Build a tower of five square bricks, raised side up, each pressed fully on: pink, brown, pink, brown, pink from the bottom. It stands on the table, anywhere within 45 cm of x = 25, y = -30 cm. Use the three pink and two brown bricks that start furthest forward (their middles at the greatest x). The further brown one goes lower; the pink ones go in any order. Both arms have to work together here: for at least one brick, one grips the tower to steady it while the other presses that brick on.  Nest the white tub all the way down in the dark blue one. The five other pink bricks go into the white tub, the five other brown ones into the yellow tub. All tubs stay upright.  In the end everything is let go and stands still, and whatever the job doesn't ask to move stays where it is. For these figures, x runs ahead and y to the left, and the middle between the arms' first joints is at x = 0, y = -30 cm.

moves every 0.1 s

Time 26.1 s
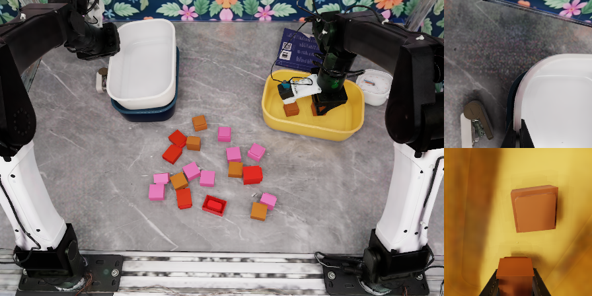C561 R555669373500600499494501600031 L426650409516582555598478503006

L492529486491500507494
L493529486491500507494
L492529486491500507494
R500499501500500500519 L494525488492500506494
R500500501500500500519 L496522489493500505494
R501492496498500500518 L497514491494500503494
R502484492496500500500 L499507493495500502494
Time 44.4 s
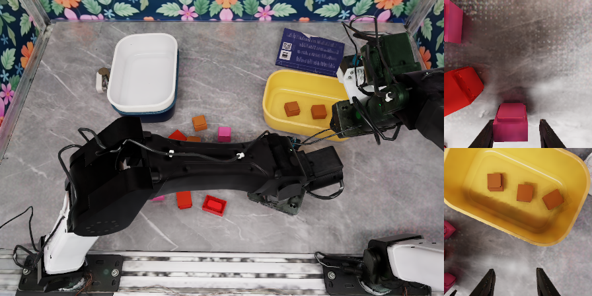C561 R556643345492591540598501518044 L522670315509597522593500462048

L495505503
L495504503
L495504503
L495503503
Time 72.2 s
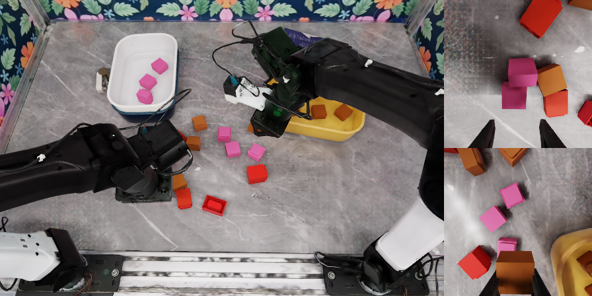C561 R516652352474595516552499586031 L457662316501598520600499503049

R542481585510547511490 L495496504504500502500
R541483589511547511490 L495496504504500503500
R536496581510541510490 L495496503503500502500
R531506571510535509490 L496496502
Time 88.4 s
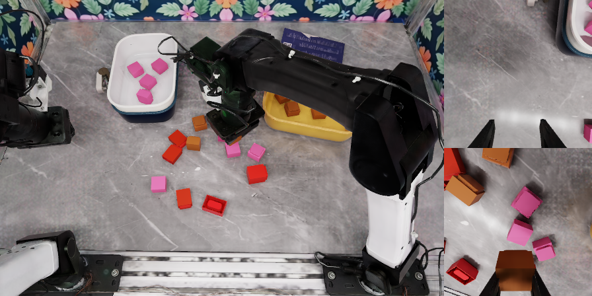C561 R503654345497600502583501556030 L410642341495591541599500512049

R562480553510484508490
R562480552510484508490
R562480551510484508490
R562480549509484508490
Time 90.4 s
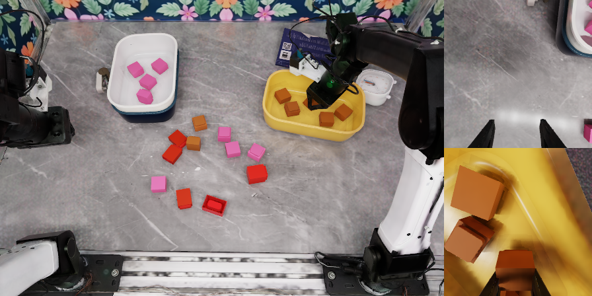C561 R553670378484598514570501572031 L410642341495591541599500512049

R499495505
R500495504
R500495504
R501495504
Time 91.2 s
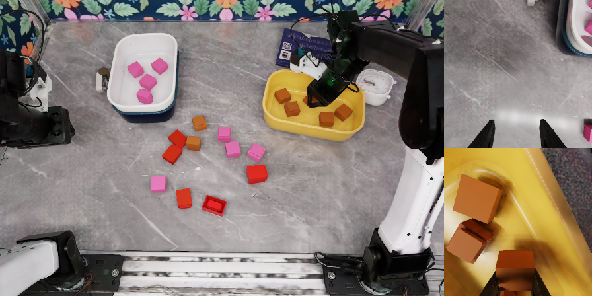C561 R553669379482597515570502572031 L410642341495591541599500512049

hold
hold
R500500500499500499519 L508505495497497499500
R500500500499500499519 L516509490493494499500
R501493495497500499518 L539518483488495498500
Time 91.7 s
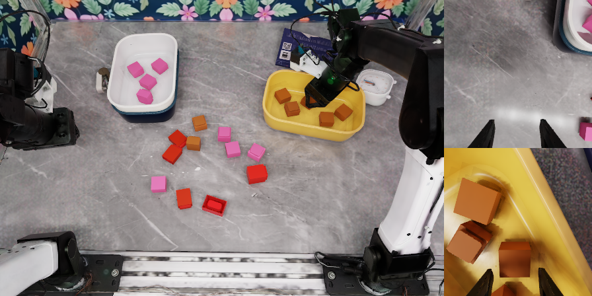C561 R553668380482597516570501572048 L414643339497592538599499512049

R501489488494500499500 L556525478483495498500
R502470485493500499500 L569530474480496497500
R502452484493500499500 L572531472478495498500
R501435489496500499500 L570529474479496499500
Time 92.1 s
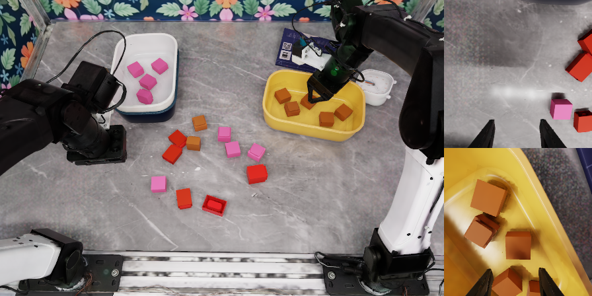C561 R553659379482598512570504571049 L438654330500599515600499505049

R501425490498500499500 L569524478482497499500
R501436493501500500500 L555514487488497498500
R501451495502500500500 L542508493492499498500
R501475491 L522501499497498498500
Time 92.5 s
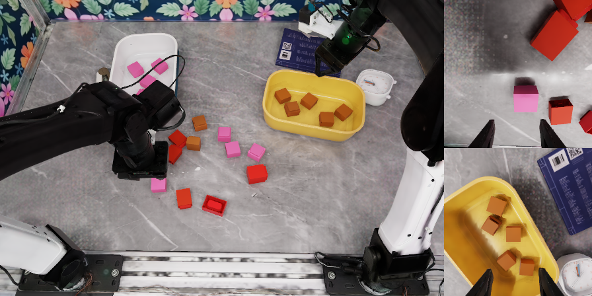C561 R552640382482597517570500572049 L455662324499600499600501502049

R501489491 L511497502
R501497492497500499500 L505495502
R501497494 L504494502
R500497496 L504494502
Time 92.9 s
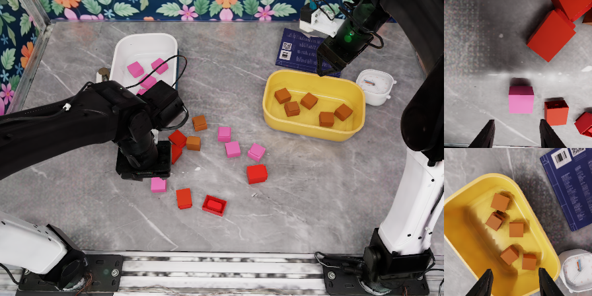C561 R553639380482597515570502572049 L456662324500600499600500504049

R500498497 L504494502
R500498498 L503495502
R501498499 L501497500
R501498500 L499499499
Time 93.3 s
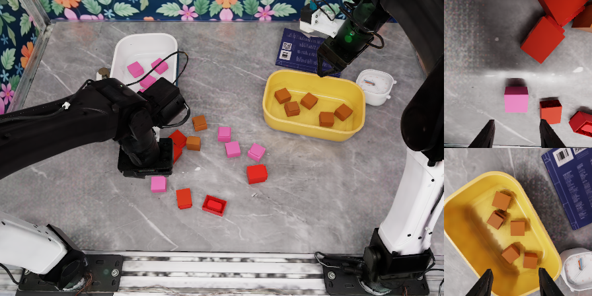C561 R553638380482597514570502572049 L457661325501600500600499504049

L498500498
hold
hold
hold
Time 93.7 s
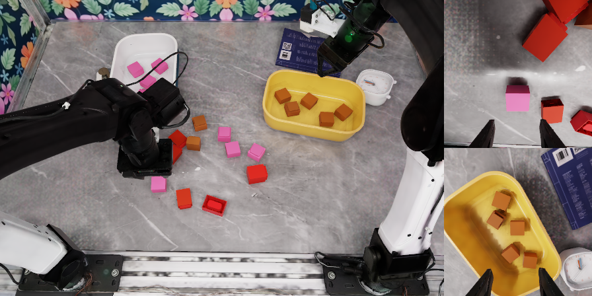C561 R553638380483597514570502571049 L457661325500600499600500504049

hold
L502505503
L504511506502500499500
L504522506
L503532505
L498534500
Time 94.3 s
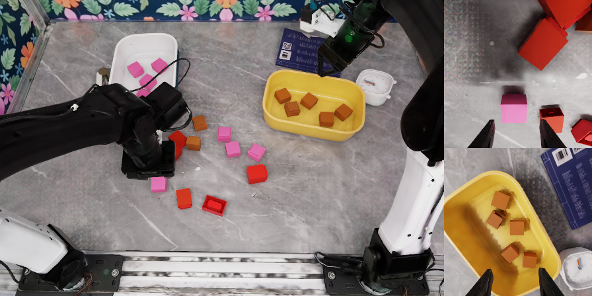C561 R553638380483597514570502571049 L458666326501600500600499504049

L497529499499500501500
L498518500
L498511500
L497508499
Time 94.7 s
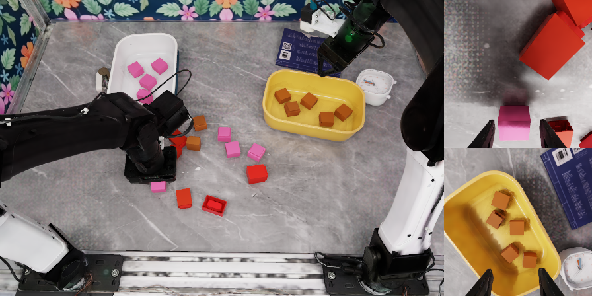C561 R553638380483597514570502571049 L458670326501600500600499504049

L496507498
L496507498
L496507497
L496506497
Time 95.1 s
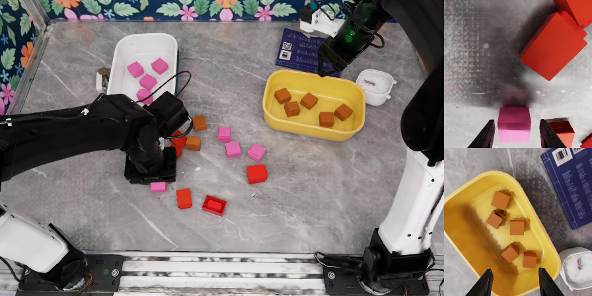C561 R553638380483597514570502571049 L457671325501600500600499504049

L497505498
L499503500499500501460
L499502500499500501460
L499502499499500501469
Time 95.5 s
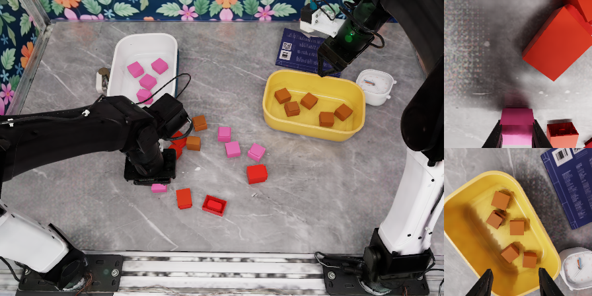C561 R553638380483597514570502571049 L457671325501600500600499504030

L499501499499500501470
L499501499499500501470
L496494495498500502490
L493486492496500504490
L492466490495501504490
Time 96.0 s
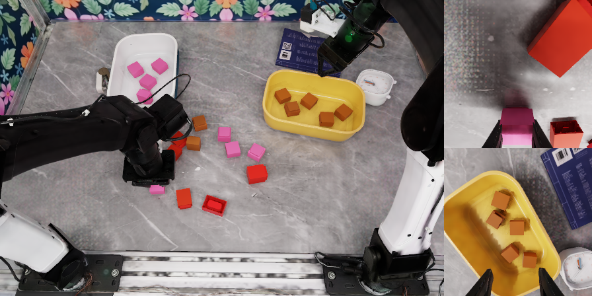C561 R553638380483597514570502571049 L456671324498600497600502504030

L494447493497501503490
L498435506501507500490
L499431512503513498490
L496444531505525496490
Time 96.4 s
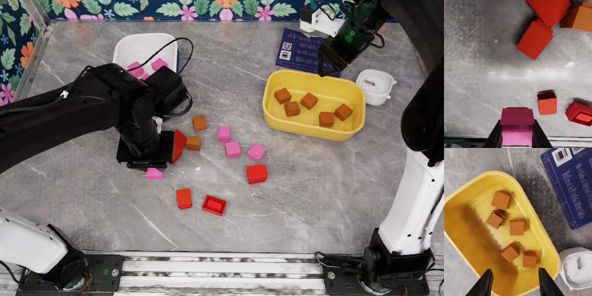C561 R553638380483597515570502571049 L458653328500600499600500497030

L493456547507535496490
L490471563508544496490
L493480572508550496490
L494483575509552495490
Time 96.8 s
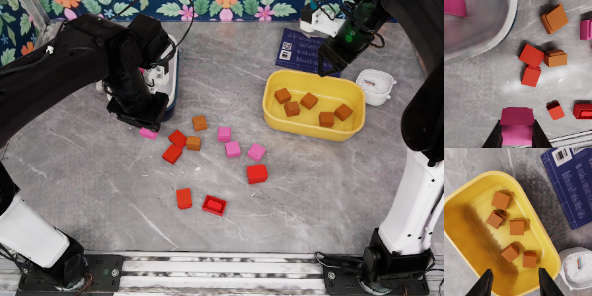C561 R553638380483597515570502571049 L455645349505600506592498462030

L496481576510553493490
L497481576512551493490
L499483576513548492490
L500500563512537494490
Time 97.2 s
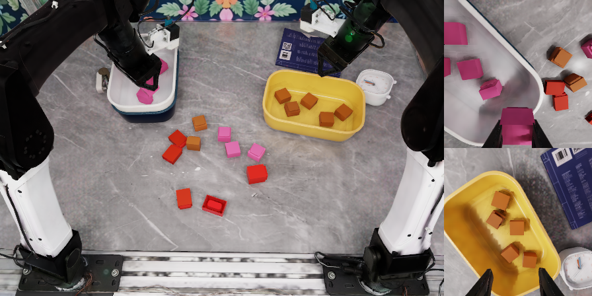C561 R553638380483597515570502571049 L453642375514598512568499426031

L502515551510527494490
L503531527506516496490
L506537518506509496490
L505533509505504496490
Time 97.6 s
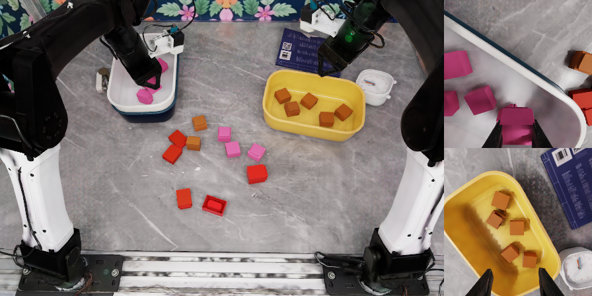C561 R553638380483597515570502571049 L452655382517598510555500416031

L504528506503502496490
L504516507503501496490
L504509506503501496490
L504504505502501497490
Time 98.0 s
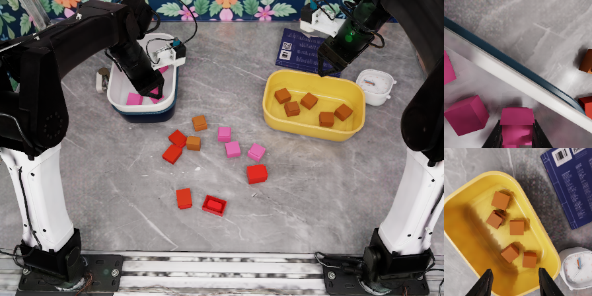C561 R553638380483597515570502571049 L452662382517598510554499416031

L503500504502501497490
L503498504502500497490
L503498504502500497490
L503498503501500497490
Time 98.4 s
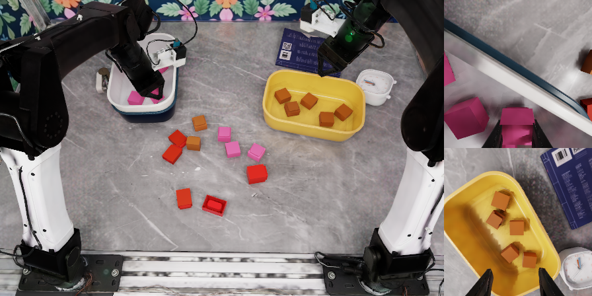C561 R553638380483597515570502571049 L452662382517598511554500416031

L503497503501500497490
L502497502
L502497502
L501498502
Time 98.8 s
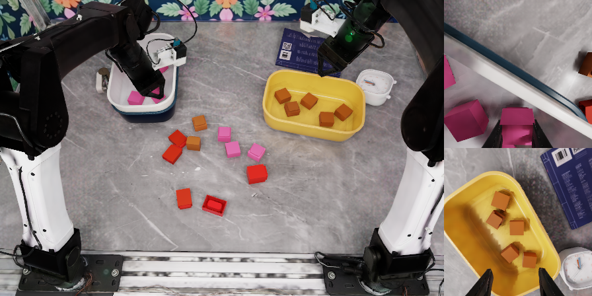C561 R553638380483597515570502571049 L453662382519597511554499416031

L500498501
L500498501
hold
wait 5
L500499501500500500520
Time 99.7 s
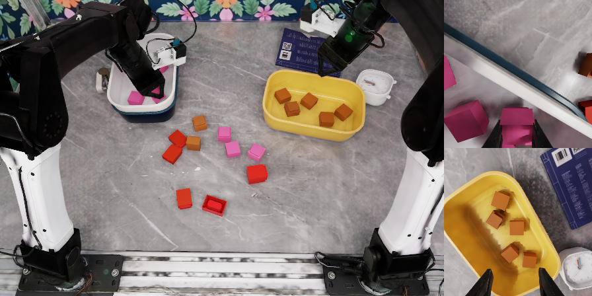C561 R553638380483597515570502571049 L453662383520597511554499416031

L500499501501500500520
L500499501501500500518
hold
hold
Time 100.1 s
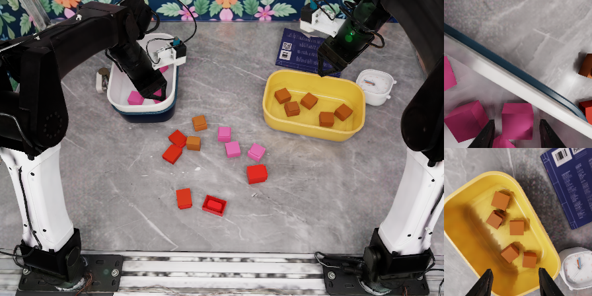C561 R553638380483597515570502571049 L453662383520597511554499416049

hold
L499492496498500501500
L498485491496500501500
L498467491496497501500
L500452493496494501500
L513450490497482501500
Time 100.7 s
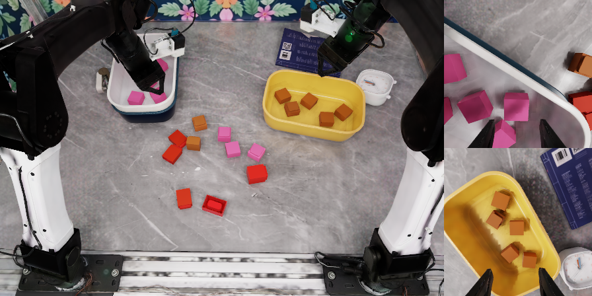C561 R553638380483597515570502571049 L453653383520597511557498418049

L525456484496471501500
L544478468492459502500
L561490459490451502500
L568497456490447502500
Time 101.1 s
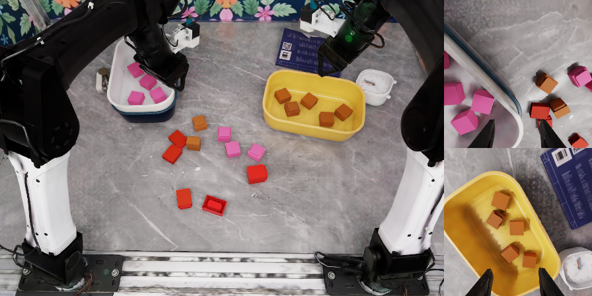C561 R553638380483597515570502571049 L469647374515598509580494440049

L567499456491444503500
L559505463492448504500
L555515469492452505500
L537535478490465508500
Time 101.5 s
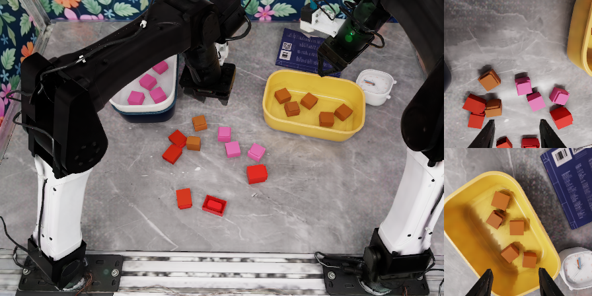C561 R553638380483597515570502571049 L492646362512599508597490478049

L523548484489476511500
L506546491491486511500
L498537497494492510500
L495520499498496507500
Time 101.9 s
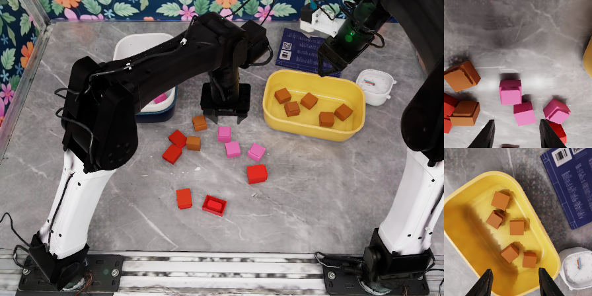C561 R553638380483597515570502571049 L497659358504600499600496492049

L496510499500497506500
L496506500500498505500
L496506500500498505500
L496506500500499505500
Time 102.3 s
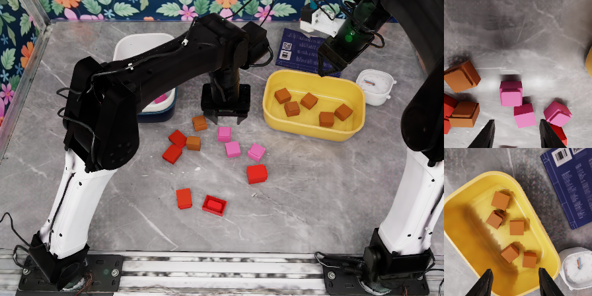C561 R553638380483597515570502571049 L497660359504600499600496493049

L496506499500499505500
L495506499500499504500
L496504499500499503500
L498502499
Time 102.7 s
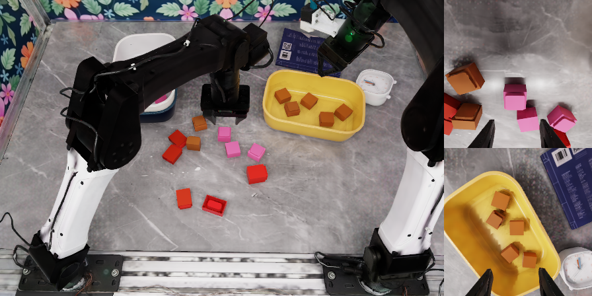C561 R553638380483597515570502571049 L496661359500600500600500494049

L499502498
L500502498
L500502498
L500502498
L500501498
L500501498
L500501498
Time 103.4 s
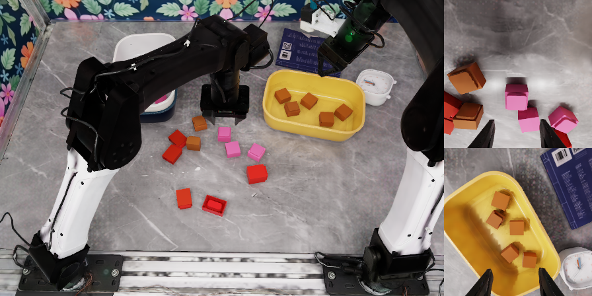C561 R553638380483597515570502571049 L495661359500600500600500495049

hold
hold
hold
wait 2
L503505503501501499500
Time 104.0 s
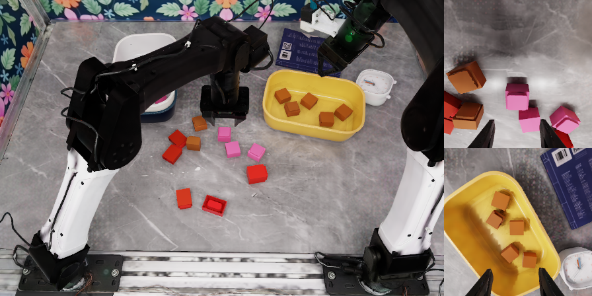C561 R553638380483597515570502571049 L495662359499600499600501495049

L505510505502501498500
L504521506
L502529506
L501528504500501499500
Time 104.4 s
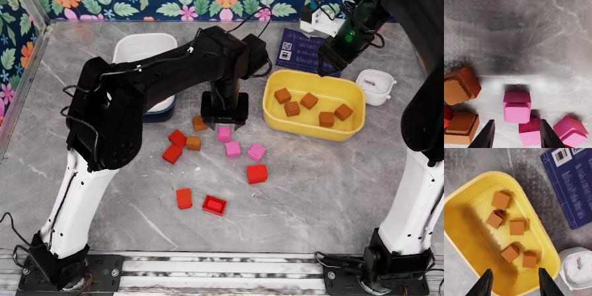C561 R553638380483597515570502571049 L495668358499600499600501494049

L501524504
L501514505
L500507504500501499500
L501502504
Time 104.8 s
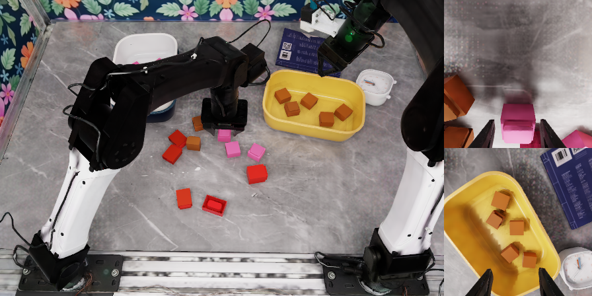C561 R553638380483597515570502571049 L495672358499600499600501494049

L501501503
L501501504
L500501504
L501501504
L502500503
L502499503501500499460
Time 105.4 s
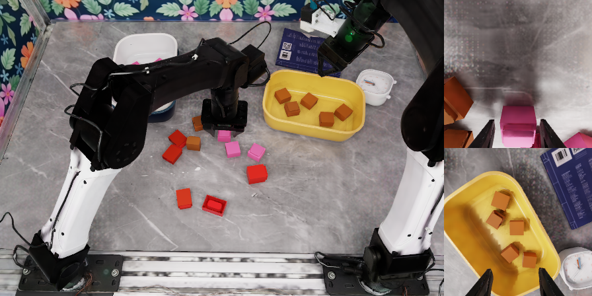C561 R553638380483597515570502571049 L495673358498600498600501493040

L503497503501500499460
L502497503501500499469
L501498502500500499470
L501499501500500499470
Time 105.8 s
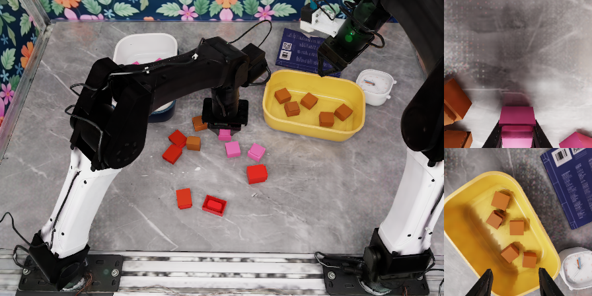C561 R553638380483597515570502571049 L495673359499600499600501493030

L500499500
L497491498499499501490
L495483495498499502490
L491466496499497502490
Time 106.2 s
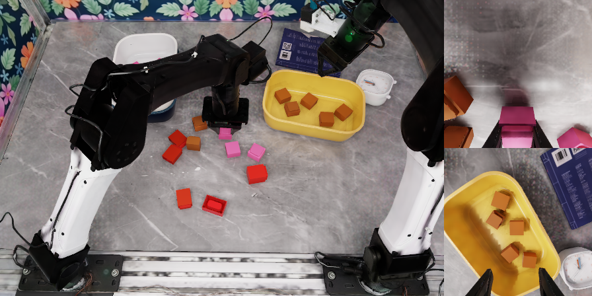C561 R553638380483597515570502571049 L496671359499600499600501492030

L488454496499496501490
L470454494501489499490
L454455492503483498490
L431462486503476498490
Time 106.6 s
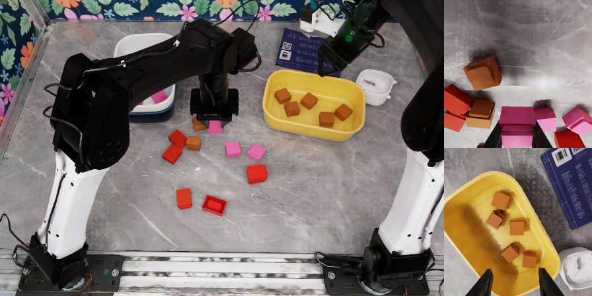C561 R553638380483597515570502571049 L486661357499600498600501502030

L422471485503473498490
L418481483503472498490
L418486481502472499490
L420488481502473499490
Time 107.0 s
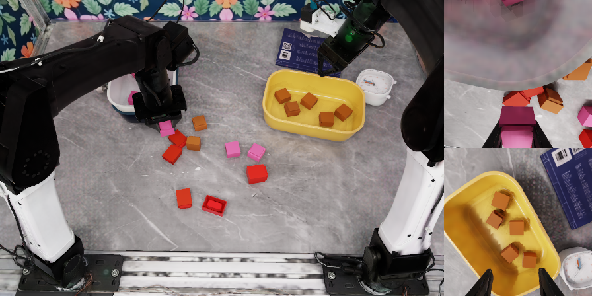C561 R553638380483597515570502571049 L458655352499600497595502531030

L421488481503474499490
L426493484504475499490
L430498486505477499490
L449516492505483499490
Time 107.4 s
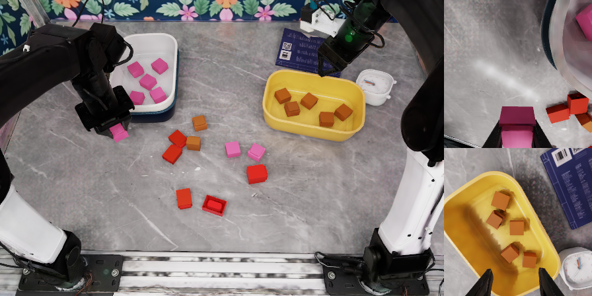C561 R553638380483597515570502571049 L433654348500600499582501557030

L465531496505488499490
L485540497504495499490
L495540499504499499490
L500531501503500499490
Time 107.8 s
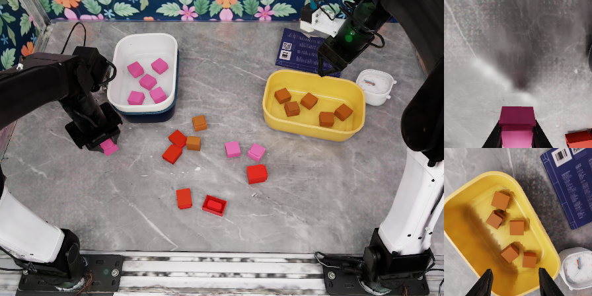C561 R553638380483597515570502571049 L426666345500600499578500562030

L499524500501500500490
L499516498
L498511496
L498508494
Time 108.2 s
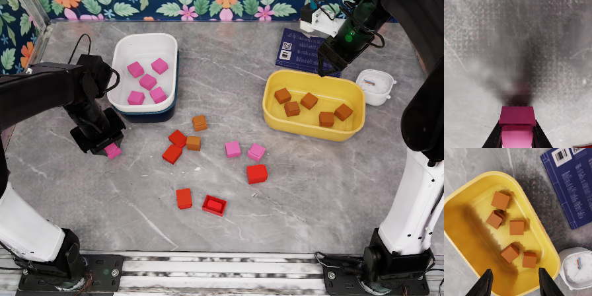C561 R553638380483597515570502571049 L427671346501600501578499562030

L498505494
L498504494
L498503494
L498504493
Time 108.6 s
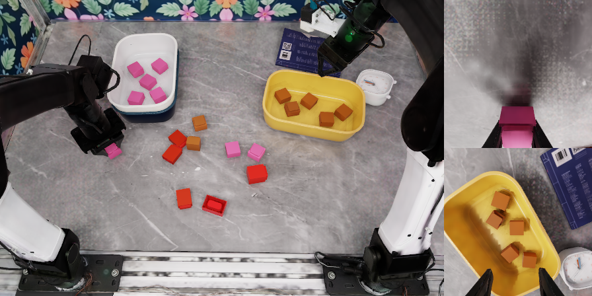C561 R553638380483597515570502571049 L427671346501600501578499562031

L498503493
L498502494
L499500498
hold
